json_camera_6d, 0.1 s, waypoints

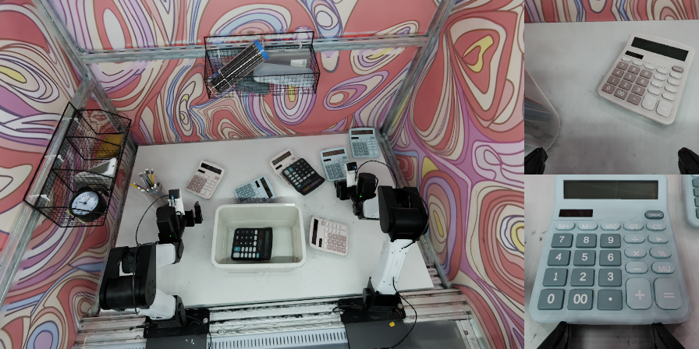R 334 31 1158, -15 -38 92, 98 -17 9, 55. L -289 112 1041, -4 -50 87, 100 -4 2, 95. Camera 997, -2 -56 -83
{"right": {"position": [0.334, 0.031, 1.158], "rotation": [-0.120, -0.912, -0.393, 0.982, -0.167, 0.088], "gripper": 0.055}, "left": {"position": [-0.289, 0.112, 1.041], "rotation": [-0.027, -0.865, -0.500, 0.999, -0.044, 0.023], "gripper": 0.095}}

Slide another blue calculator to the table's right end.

{"right": {"position": [0.331, 0.015, 1.171], "rotation": [-0.107, -0.914, -0.392, 0.986, -0.147, 0.074], "gripper": 0.056}, "left": {"position": [-0.289, 0.111, 1.041], "rotation": [-0.027, -0.865, -0.501, 0.999, -0.045, 0.023], "gripper": 0.095}}
